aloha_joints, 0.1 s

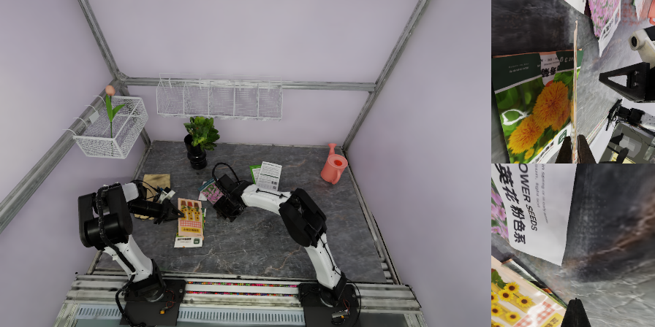R joints 50 125 92 -35 -20 84, 278 109 31, -2 47 -88, -52 -76 -39, 0. L joints 22 102 55 -61 51 21, 259 264 67, 9 -80 -60, 12 -59 80, 4. Camera -127 2 867, 65 0 -76, 2 -100 2
[0.379, 1.779, 0.954, -1.072, 0.882, 0.370, 0.04, 0.868, 2.185, 1.599, -0.618, -0.344, 1.465, 0.00]

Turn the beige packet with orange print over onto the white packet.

[0.391, 1.768, 0.985, -1.103, 0.898, 0.386, 0.00, 0.873, 2.137, 1.600, -0.624, -0.358, 1.466, 0.00]
